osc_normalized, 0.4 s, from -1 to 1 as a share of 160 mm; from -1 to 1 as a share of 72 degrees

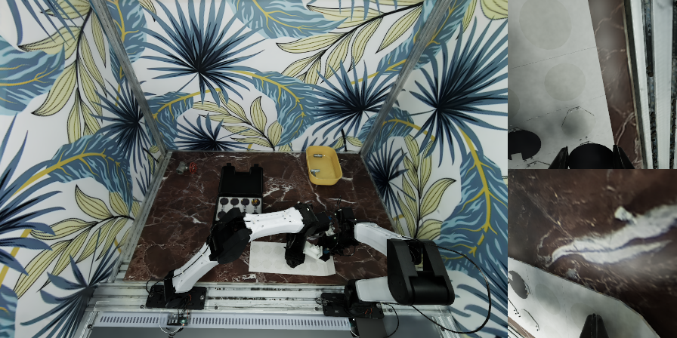R 185 -210 14, 2 51 -86, -2 -86 -51, 0. L 126 -108 53, -28 1 -96, -93 22 28, 33. Camera -145 32 870, 66 2 -75, 4 -100 1

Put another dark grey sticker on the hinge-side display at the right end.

[0.000, 0.000, 0.000, 0.004, -0.001, -0.001, 1.00, 0.608, 0.323, 0.009, 0.051, -0.055, 0.458, 0.40]
